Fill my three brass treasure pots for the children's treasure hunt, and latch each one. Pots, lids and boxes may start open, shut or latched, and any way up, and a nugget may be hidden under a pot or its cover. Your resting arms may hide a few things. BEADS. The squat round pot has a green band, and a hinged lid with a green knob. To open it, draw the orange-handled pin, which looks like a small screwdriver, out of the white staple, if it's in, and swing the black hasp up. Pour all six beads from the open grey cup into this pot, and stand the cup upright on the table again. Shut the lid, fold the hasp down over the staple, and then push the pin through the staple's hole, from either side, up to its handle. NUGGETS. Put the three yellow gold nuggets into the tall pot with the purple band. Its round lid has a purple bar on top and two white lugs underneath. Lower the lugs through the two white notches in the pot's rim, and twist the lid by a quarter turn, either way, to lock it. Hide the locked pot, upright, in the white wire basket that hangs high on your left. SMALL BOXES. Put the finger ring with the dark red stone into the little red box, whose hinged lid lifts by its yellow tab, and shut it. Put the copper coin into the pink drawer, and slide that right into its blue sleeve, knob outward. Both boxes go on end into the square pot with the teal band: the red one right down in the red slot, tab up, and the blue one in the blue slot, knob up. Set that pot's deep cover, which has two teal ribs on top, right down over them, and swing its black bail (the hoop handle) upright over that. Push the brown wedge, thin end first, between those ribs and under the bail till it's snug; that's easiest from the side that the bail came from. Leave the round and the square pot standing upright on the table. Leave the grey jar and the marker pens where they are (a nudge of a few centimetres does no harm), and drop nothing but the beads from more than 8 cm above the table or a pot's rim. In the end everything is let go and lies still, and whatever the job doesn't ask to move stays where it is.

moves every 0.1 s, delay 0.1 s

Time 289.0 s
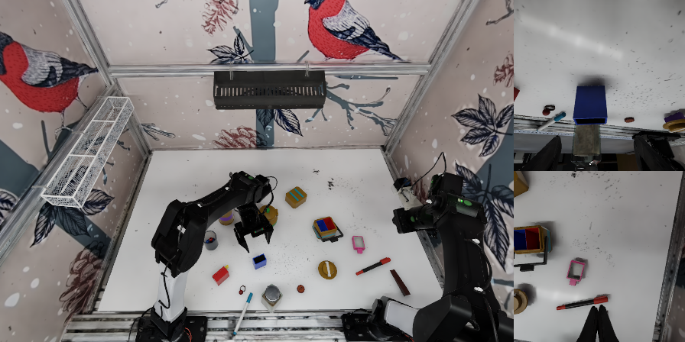C549 R608671349493591541598500519000 L502696338521589461591497542067

L497501495
L499501498
hold
hold
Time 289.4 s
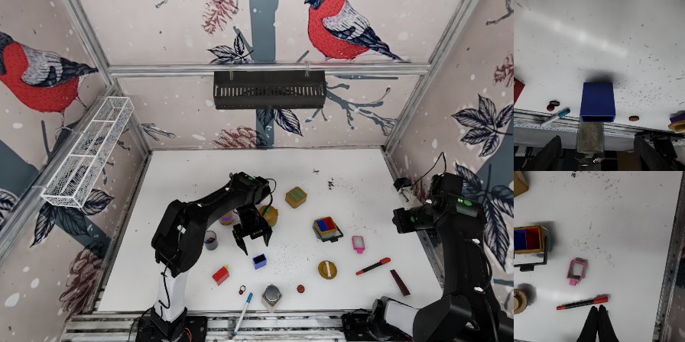C549 R608671349493591541598500519000 L501697336520589458591500542067

hold
L506511498501499499500
L511522494502497497500
L512528490502497498500
L513526491503498497500
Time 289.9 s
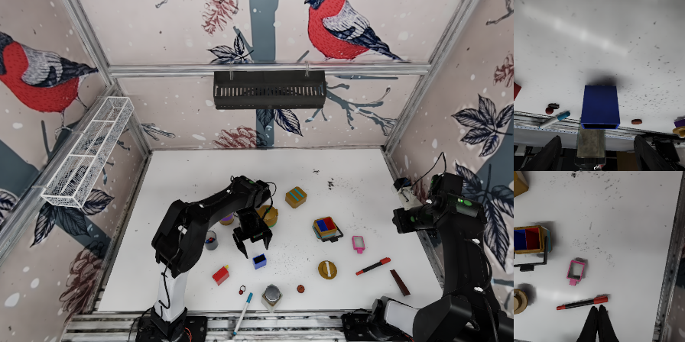C549 R608671349493591541598500519000 L501701333519588456590502543067

L512519495504498497500
L509516495503499497500
L507509499503499497500
L507503502503499497500
